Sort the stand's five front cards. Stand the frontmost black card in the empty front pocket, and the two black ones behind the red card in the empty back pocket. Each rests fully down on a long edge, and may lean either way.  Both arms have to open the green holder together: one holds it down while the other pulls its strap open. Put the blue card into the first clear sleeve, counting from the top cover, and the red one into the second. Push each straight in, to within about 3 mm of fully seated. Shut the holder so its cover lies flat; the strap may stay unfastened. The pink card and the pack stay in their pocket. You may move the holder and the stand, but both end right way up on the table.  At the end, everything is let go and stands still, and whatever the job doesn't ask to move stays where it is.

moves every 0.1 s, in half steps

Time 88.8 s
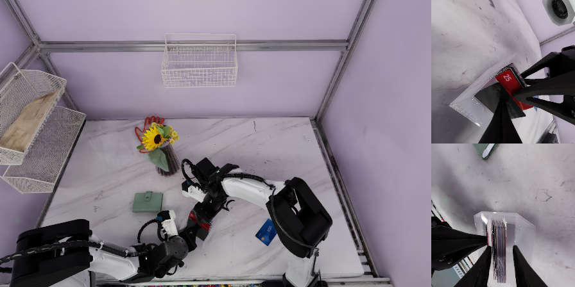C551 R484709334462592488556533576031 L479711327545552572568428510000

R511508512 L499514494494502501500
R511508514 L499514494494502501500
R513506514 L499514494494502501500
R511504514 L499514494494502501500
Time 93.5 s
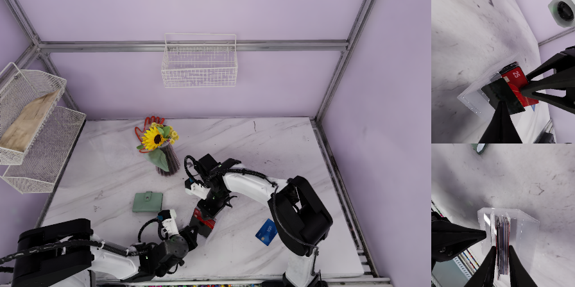C551 R488707335466593486557532576017 L480711327547552572566426510000

R474466491504500509490 L490518492495502507500
R474468491504498511490 L492518490495502507500
R474468491503498512490 L492518490495502507500
R474468493503498512490 L492518490495502507500
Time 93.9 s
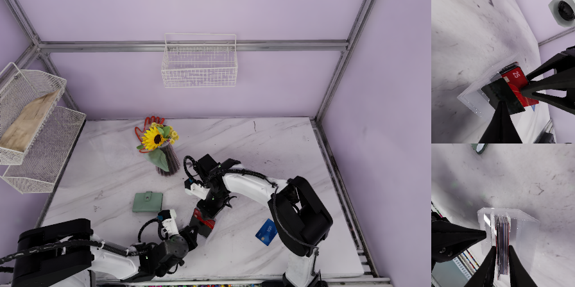C551 R488707334467593487557531576017 L480711327547552572566426510000

R474468493503498512490 L490518492495502507500
R474468493503498512490 L490518492495502507500
R476474493503498512490 L490518492495502507500
R478482493498498511490 L492518490495502507500
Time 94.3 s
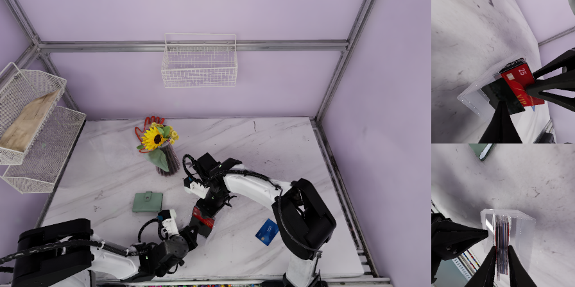C551 R487704335466594490558529576016 L480711327547552572566426510000

R480490492496498509490 L492518490495502507500
R482492494496498509490 L492518490495502507500
R482494494496498509490 L490518492495502507500
R482494494496498509490 L490518492495502507500
R482494494496498509490 L490518492495502507500
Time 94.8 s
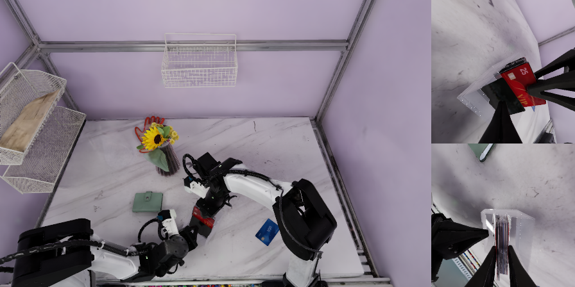C551 R487704335466594490558529576016 L480711327547552572566426510000

R482494494498496509490 L492518490495502507500
R485496495497496507490 L492518490495502507500
R487496497499498506490 L492518490495502507500
R487496497499498506490 L492518491495502507500
R489496498499498506490 L492518491495502507500
R489496498499498506490 L492518491495502507500
R489496498 L492518491495502507500
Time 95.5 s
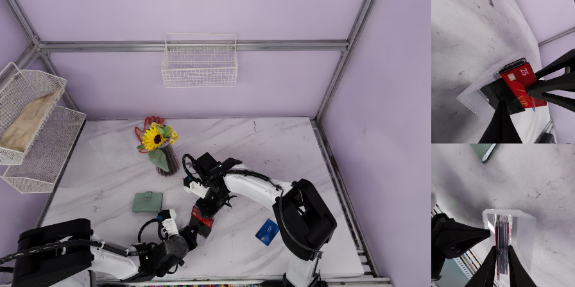C551 R487703335465593490558530576016 L480711327546551572567426510000

R489498498 L492518490495502507500
R491498498 L494518489495502507500
R496498499 L494516489495504505500
R500500498 L494516491495504505500
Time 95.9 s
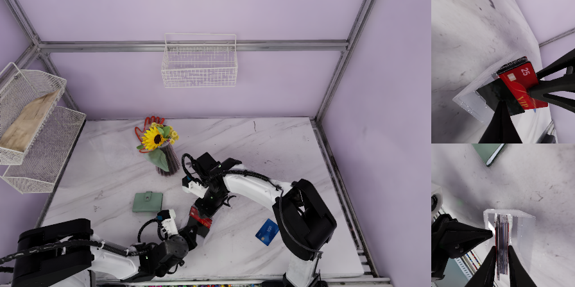C551 R485703335463592489556532576016 L479711328545552573567427511000

L496516491495504505500
L497516488495504505500
R500508498 L497516488495504505500
R499512496 L497516488495504505500
R499516494 L496516491495504505500
R496522493 L496516491495504505500
R498528492 L496516489495504505500
R500530490 L497516488495506503500
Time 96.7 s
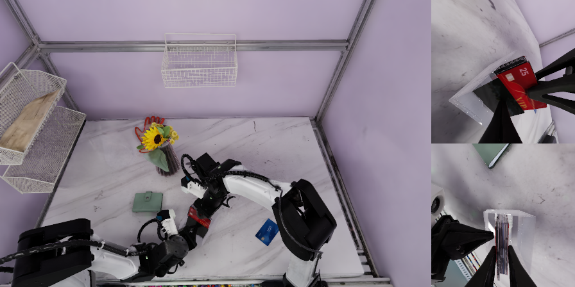C551 R484703334461591490555532577016 L479711328545552573567427511000

R504528491 L499516488495506503500
R507526492499502494490 L499516488495506503500
R509524492496502493490 L501514487495506503500
R509524492496502493490 L501514487495506503500
R509524492496502493490 L501514487495506503500
R510524492496502493490 L499514488495506503500
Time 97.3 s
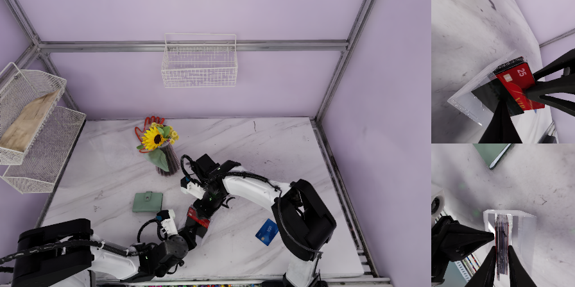C551 R483704334460591490555533577016 L479711328545552573567427511000

R509524494498502492490 L499514488495506503500
R511520494498502492490 L501514487495506503500
R511516496498500492490 L501514487495506503500
R514514497496500493490 L501514487495506503500
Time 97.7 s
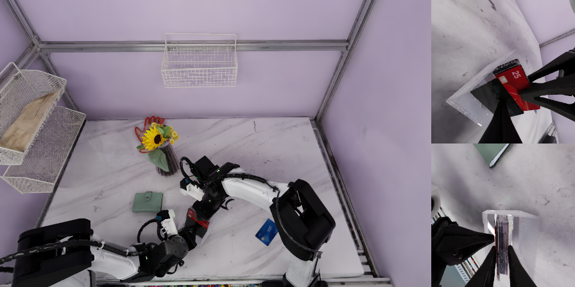C551 R483706334460591490555533577016 L479711328545552573567427511000

R514510497496500493490 L499514488495506503500
R514506499499500494490 L501514487495506503500
R514506499499500494490 L501514487495506503500
R514506497499500494490 L501514487495506503500
R514506497499500494490 L499514488495506503500
R514506497499500494490 L499514488495506503500
R514506499499500494490 L499514488495506503500
R514506497499500494490 L501514487495506503500
R514506497499500494490 L501514487495506503500
R512506497499500494490 L501514487495506503500
R510504498 L499514488495506503500
R510504498 L499514488495506503500
R510504498 L499514488495506503500
R508504498 L501514487495506503500
R508504498 L501514487495506503500
R508504498 L501514487495506503500
R508504498 L499514488495506503500
R505504497 L501514487495506503500
R505504497 L501514487495506503500
R505504497 L501514487495506503500
R505502497 L499514488495506503500
R505502497 L499514488495506503500
R503502497 L499514488495506503500
R504502499 L501514487495506503500
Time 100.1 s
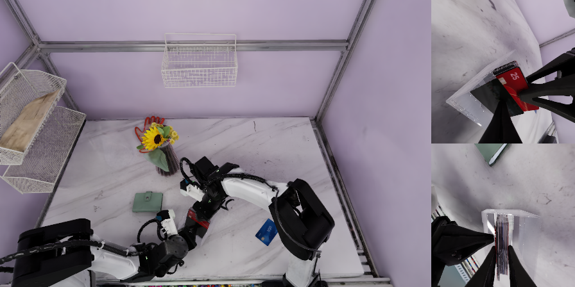C551 R483706333461591489555533577016 L479711328545552573567427511000

R504502499 L501514487495506503500
R504502499 L501514487495506503500
R503502497 L499514488495506503500
R503502497 L499514488495506503500
L501514487495506503500
R504502499 L501514487495506503500
R504502499500500498514 L501514487495506503500
R504502499 L499514488495506503500
R504502501500500498513 L499514488495506503500
R486492511504500509500 L499514488495506503500
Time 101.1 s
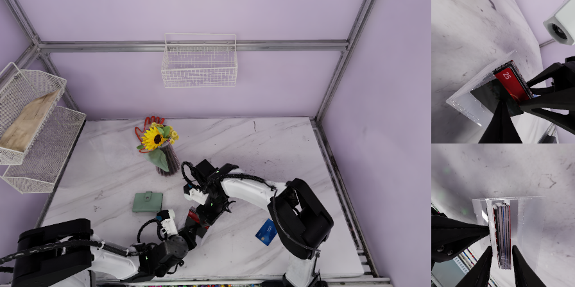C551 R488709331469594486558531575029 L479711328545552573567427511000

R474482520507500515500 L501514487495506503500
R474478522507500515500 L501514487495506503500
R477468525507500515500 L501514487495506503500
R480458529507500515500 L499514488495506503500
R478452531508500517500 L499514488495506503500
R476448532510500516500 L499514488495506503500
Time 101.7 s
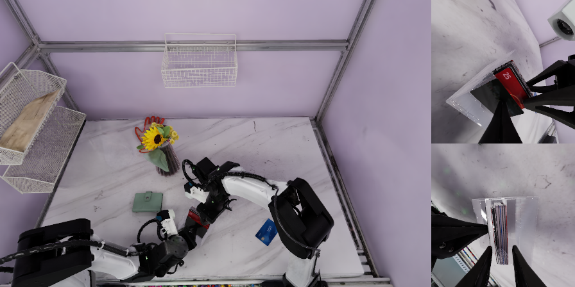C551 R488707332469594486558531575029 L479711328545552573567427511000

R475456526508500517500 L501514487495506503500
R472460522508500517500 L501514487495506503500
R472464522510500516500 L501514487495506503500
R471466525510500518500 L499514488495506503500
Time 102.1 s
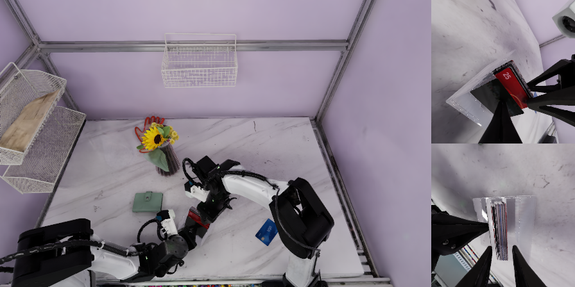C551 R489706332470594485558531575029 L479711328545552573567427511000

R471466525510500518500 L499514488495506503500
R471466525510500518500 L501514487495506503500
R472468522510500516500 L501514487495506503500
R477474515507500515500 L501514487495506503500
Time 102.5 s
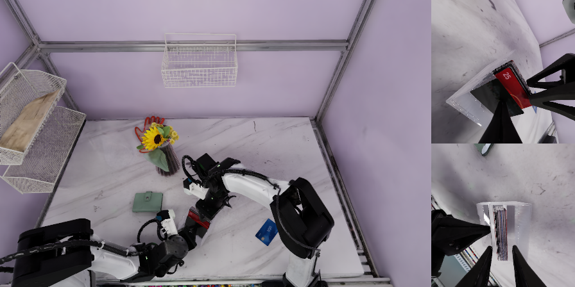C551 R487704334466593487557531576029 L479711328545552573567427511000

R484480510504500511500 L499514488495506503500
R491486504504500507500 L501514487495506503500
R497492503 L499514488495506503500
L501514487495506503500
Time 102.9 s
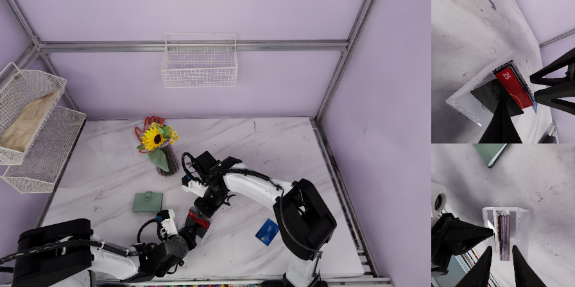C551 R485702335462592489556532576029 L479711328545552573567427511000

L499514488495506503500
L501514487495506503500
L499514488495506503500
L501514487495506503500
L499514488495506503500
L501514487495506503500
L501514487495506503500
L501514487495506503500
L499514488495506503500
R499512506500498498500 L499512488495506503500
R496520511 L499512486495506503500
R495524513 L499512486495506503500
R492530510 L499510486495506503500
